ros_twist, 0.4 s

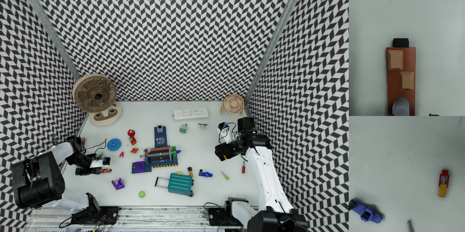R 250 -289 184, 38 19 -91, 42 -91 -1, 92. L 204 352 36, 2 -26 -97, -100 -8 0, 24. Camera -114 -60 871, 64 1 -77, 1 -100 -1

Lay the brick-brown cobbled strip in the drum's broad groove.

right_twist: {linear: {x: 0.000, y: 0.000, z: 0.000}, angular: {x: 0.00, y: 0.00, z: 0.00}}
right_gripper: {position: 0.092}
left_twist: {linear: {x: 0.001, y: -0.003, z: -0.015}, angular: {x: 0.00, y: 0.00, z: 0.00}}
left_gripper: {position: 0.025}
